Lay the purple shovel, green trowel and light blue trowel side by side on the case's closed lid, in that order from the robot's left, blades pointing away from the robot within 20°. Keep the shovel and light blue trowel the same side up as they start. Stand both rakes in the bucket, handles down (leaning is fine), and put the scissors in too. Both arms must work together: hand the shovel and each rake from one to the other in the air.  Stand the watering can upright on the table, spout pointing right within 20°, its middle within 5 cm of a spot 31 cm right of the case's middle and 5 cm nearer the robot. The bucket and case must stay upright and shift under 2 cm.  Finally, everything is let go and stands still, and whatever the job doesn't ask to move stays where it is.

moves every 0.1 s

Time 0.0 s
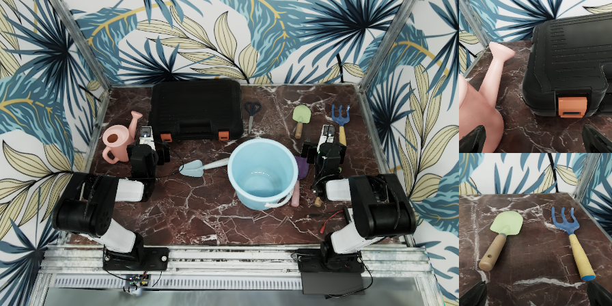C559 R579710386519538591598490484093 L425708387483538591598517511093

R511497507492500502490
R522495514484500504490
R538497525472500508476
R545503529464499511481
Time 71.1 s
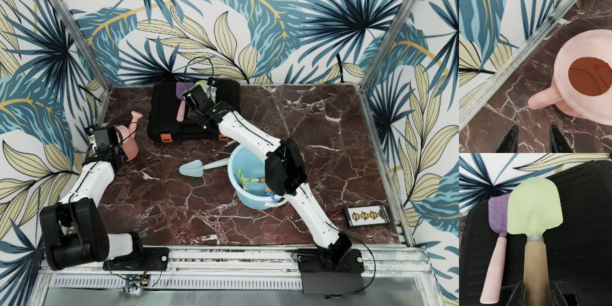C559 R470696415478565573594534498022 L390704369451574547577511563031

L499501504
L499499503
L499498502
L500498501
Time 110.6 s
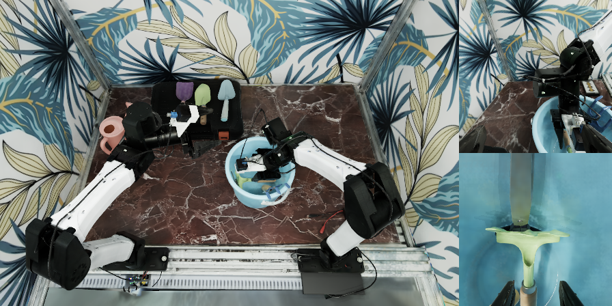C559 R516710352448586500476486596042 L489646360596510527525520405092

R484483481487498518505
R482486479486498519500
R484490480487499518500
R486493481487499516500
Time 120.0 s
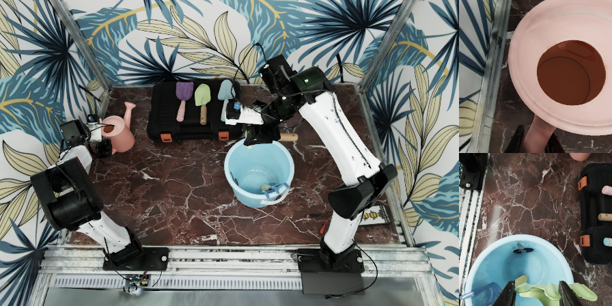C559 R512658356446584498492498600041 L381712386488579560599509507018

R571519526492528489490 L498497502501500500480
R571516524494529491490 L500500500500501500485
R569514523496530493490 L500499500500501500485
R567515525496531494490 L500499500500501500485
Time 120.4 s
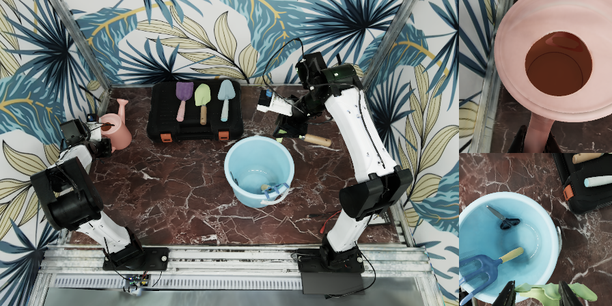C559 R535663364453588508524504597041 L381712386488579561599510508016

R565519528496532495490 L500491500
R563522532497532495490 L501484499
R561528533498533495490 L502473497
R559530534498534495490 L503464495
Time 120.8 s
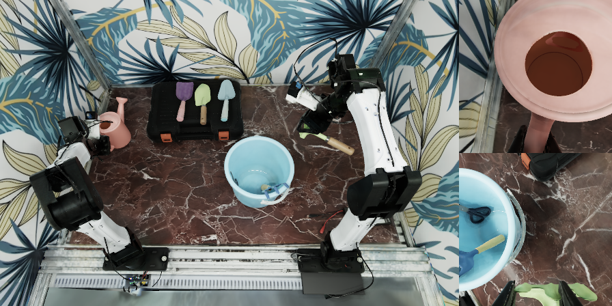C559 R554670373461591517556508583041 L380709387488579560599509507016

R557534536499535496490 L504460493
R556535538500536496490 L504461494
R554543540500537496490 L505474493
R552548542499538496490 L505488493
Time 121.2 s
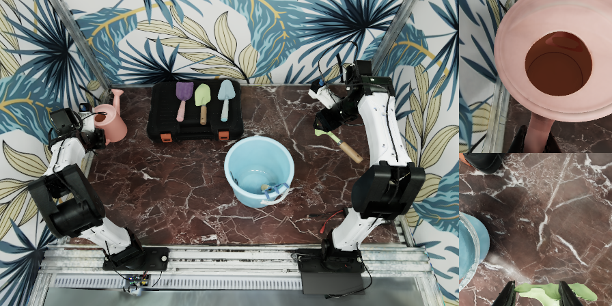C559 R570680382472592528581507557041 L380699387488578561599510508016

R550555543499539497490 L505495493
R549558543500540497490 L503495495
R548558542501540497490 L503493497
R546557543502540497490 L502492497
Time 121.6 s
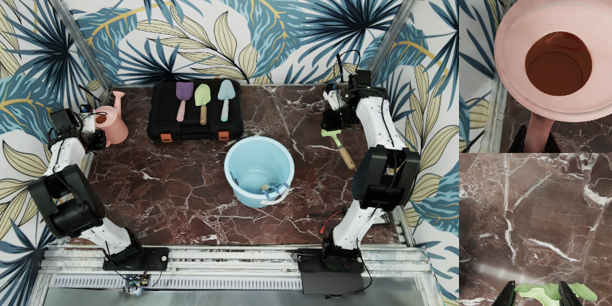C559 R582697392485594532597508524041 L381700386489580559599509507016

R541549538503535497490 L502492498
R536544532503531497490 L501493499
R526528521503521497490 L500497499
R518516513503514497490
